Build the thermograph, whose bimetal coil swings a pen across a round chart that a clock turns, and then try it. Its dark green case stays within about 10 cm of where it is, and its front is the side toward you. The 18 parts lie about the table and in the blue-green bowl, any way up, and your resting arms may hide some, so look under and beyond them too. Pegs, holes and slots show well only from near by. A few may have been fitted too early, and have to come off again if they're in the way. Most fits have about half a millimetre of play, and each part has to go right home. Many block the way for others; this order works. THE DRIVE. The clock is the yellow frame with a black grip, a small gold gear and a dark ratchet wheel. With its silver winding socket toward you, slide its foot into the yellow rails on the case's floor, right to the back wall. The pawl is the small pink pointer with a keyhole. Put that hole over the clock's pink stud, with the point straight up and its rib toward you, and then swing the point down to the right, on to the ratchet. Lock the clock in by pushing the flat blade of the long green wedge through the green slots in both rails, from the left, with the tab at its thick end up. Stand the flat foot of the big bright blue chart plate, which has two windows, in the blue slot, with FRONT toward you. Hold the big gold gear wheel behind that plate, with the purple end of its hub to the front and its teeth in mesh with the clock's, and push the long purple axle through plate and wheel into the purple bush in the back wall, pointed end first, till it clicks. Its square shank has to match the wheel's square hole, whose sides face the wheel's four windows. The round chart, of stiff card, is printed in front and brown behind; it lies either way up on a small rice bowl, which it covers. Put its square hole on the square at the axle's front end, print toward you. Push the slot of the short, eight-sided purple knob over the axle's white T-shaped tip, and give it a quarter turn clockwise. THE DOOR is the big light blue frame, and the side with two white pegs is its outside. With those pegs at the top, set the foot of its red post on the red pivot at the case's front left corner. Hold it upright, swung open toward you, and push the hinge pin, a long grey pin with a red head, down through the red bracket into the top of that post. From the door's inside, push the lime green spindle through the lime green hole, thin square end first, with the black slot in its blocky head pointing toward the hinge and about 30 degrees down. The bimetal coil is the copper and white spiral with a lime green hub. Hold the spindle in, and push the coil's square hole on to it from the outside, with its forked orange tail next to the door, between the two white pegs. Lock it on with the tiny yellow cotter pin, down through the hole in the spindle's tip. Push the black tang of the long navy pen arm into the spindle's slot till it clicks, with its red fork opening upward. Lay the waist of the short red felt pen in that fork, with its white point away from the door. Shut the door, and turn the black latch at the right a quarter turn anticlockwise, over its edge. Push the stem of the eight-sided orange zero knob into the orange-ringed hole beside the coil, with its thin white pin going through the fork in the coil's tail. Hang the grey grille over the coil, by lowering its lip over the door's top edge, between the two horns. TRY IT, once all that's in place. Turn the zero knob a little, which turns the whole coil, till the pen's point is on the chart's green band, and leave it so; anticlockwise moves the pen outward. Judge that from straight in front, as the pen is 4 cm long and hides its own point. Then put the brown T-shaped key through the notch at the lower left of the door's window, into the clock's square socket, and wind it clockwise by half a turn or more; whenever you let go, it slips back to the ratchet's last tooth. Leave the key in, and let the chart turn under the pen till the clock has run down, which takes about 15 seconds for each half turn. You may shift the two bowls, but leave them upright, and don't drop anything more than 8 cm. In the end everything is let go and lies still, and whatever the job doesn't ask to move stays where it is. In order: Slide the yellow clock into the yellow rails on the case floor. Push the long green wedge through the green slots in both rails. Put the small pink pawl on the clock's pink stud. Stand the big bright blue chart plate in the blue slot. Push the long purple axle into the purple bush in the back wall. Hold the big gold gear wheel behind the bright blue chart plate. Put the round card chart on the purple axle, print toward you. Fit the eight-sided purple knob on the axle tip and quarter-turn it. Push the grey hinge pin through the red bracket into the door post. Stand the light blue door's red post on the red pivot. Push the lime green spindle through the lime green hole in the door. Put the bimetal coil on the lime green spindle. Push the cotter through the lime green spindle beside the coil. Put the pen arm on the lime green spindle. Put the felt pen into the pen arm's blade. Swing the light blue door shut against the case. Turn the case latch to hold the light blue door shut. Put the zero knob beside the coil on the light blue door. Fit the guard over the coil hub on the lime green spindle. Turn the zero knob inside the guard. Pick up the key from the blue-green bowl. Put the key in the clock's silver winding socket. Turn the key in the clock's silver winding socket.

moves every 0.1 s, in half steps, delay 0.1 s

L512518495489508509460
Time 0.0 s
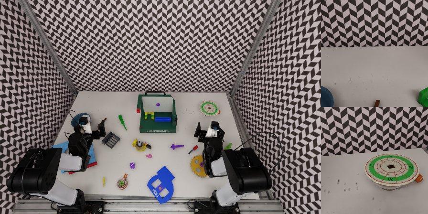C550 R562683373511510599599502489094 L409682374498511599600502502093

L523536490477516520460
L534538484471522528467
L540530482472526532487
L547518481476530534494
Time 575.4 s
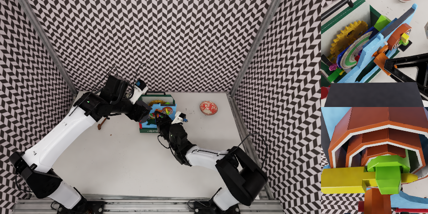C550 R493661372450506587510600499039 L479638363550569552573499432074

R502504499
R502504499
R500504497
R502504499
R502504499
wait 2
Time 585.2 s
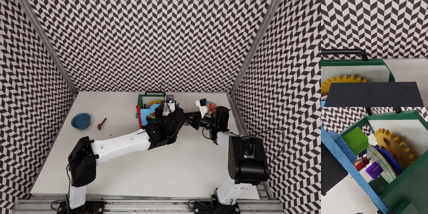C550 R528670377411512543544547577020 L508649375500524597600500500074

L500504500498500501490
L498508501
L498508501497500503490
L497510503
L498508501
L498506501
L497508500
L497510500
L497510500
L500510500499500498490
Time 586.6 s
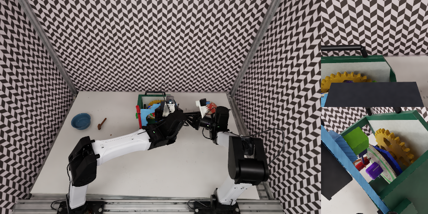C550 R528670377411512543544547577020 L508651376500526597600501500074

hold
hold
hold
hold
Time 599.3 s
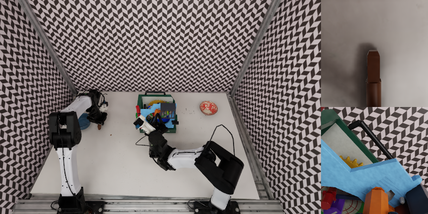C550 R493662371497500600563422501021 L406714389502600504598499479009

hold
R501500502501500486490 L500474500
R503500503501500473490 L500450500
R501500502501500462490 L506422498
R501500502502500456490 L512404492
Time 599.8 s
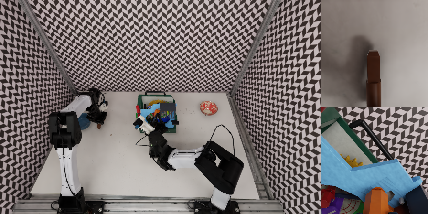C550 R493662371497500600558419501021 L406711389502600503598499479009

R501500502502500453490 L523400480
R501500502502500453490 L535394473
R501500502500500463490 L532404475
R501500502501500467490 L530398479508498501491
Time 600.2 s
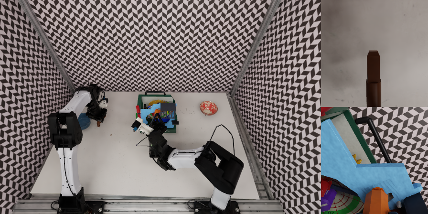C550 R494662371497500600541409501021 L409703387502600499598498478009

R501500502499500469490 L524402482510498499491
R501500502501500470490 L522406483510498499491
R501500502501500473490 L518414484510498499491
R501500502500500476490 L518422484510496499491
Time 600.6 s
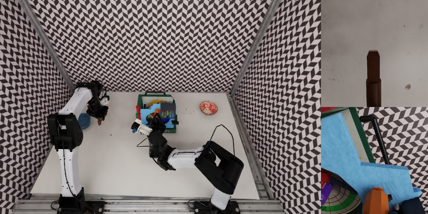C550 R494662371497500600528404501021 L413695385502600499597498478009

R501500502502500477490 L515428487510496499491
R501500502500500479490 L512432490511496501491
R501500502500500482490 L512434492513498500491
R501500502500500484490 L512434492513498500491
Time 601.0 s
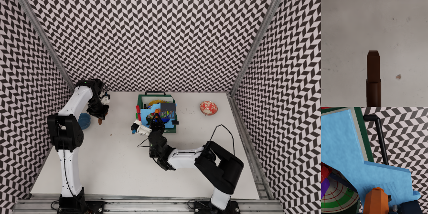C550 R494662371498500600520402501021 L416691383502600498598498478009

R501500502500500484490 L510434494513498500491
R501500502500500484490 L509434495513498500491
R501500502501500486490 L507440496513498500491
R501500502500500476490 L505446496513498500491
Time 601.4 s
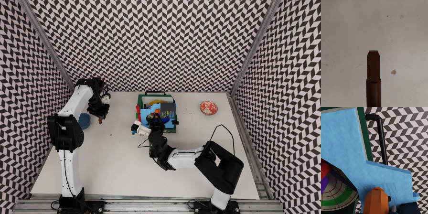C550 R494662371498500600514401500021 L417688383502600498598498478009

R501500502500500466490 L503450497513498500491
R501500502500500457490 L503450497513498500491
R501500502499498453490 L502452499513498500491
R501500502500498463490 L502452499513498500491
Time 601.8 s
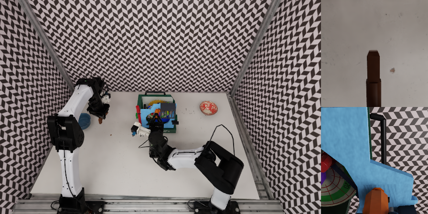C550 R494662371498500600501400500021 L417688382502600498598498479009

R501500502500500476490 L503456500513498500491
R503500500500500484490 L501468502508500501491
R503500500499500490490 L501488502
R501500502499500493490 L498504501
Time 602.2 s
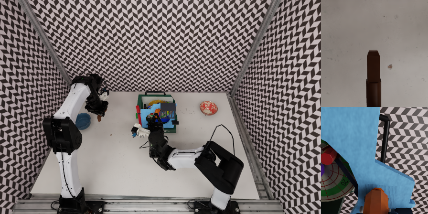C550 R494662371498500600490400500021 L418681382502600504598499479009

L499512498
L499512498
L499512498
L499512498
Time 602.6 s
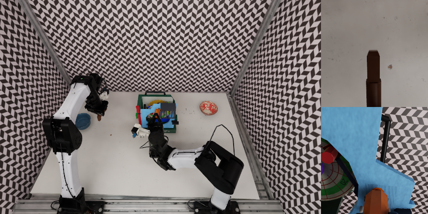C550 R494662371498500600488401500020 L418680383502600505598499479009

L499510498
L500510500
L500508500
L500510500
L500508500
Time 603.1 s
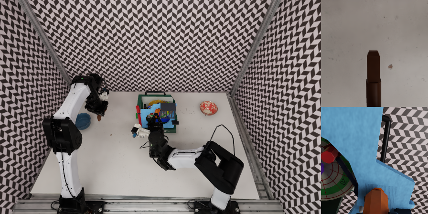C550 R494662371498500600488401500020 L418680382502600504598499479009

L500508500
L500506503
L500506503
L500504503
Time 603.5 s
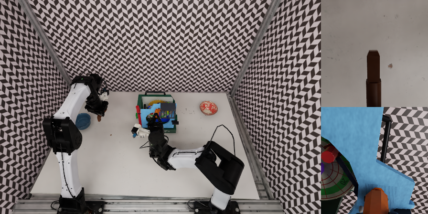C550 R494662371498501600487401500020 L418681382502600504598499479009

hold
hold
hold
hold
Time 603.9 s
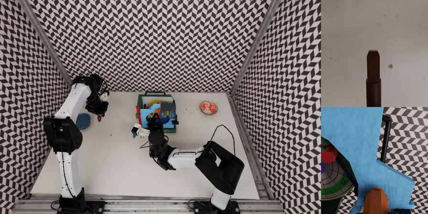C550 R494662371497501600487401500020 L418682382502600503598499479009

R501500502500500500516
R500500500500500500516
R503500500500500500514
R497496497
R496494495
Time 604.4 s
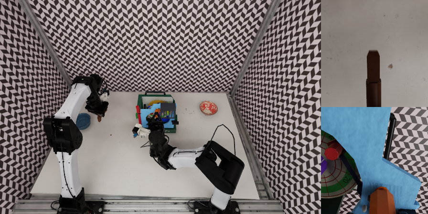C550 R495663371498502600486401502035 L418682382502600503598499479009

R496494495
R496494495
R497494497
R499494498
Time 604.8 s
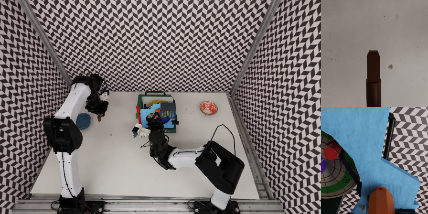C550 R495662371498502600486401501035 L418681382502600503598499479009

hold
hold
hold
hold
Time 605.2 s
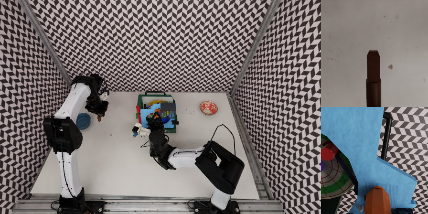C550 R495662371498501600487401501035 L418681382502600503598499479009

hold
R504502483500504500500 L523496502503494485491
R512500468500508500500 L544494502505488469491
R514502440500510500500 L560488496507484457491
R521500424500514500500 L568482486506482449491
R522498412500514500500 L567466482509482450491
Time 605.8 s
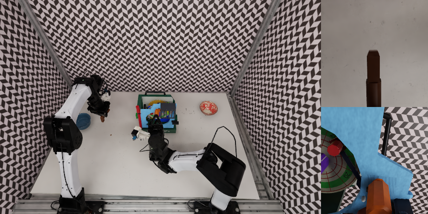C550 R494662366498501600487401501035 L422684382512599503598488483009

R525500412499514498500 L563450488513480451491
R527502418499514498500 L555448490513482457491
R523504419500512500500 L550456491512482458491
R514506419500508503500 L549462489510484460491
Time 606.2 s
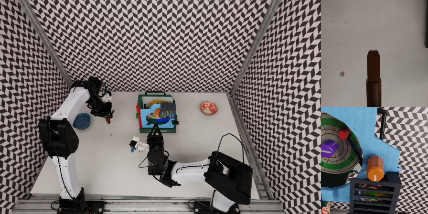C550 R495661351499500600489401500035 L431681380531595506595469491009

R509508416498504504500 L548464488509484458491
R511504443498504504500 L534462494509488468491
R508502448497502515500 L542456493510486462491
R502506448497498524500 L549454489512482455491
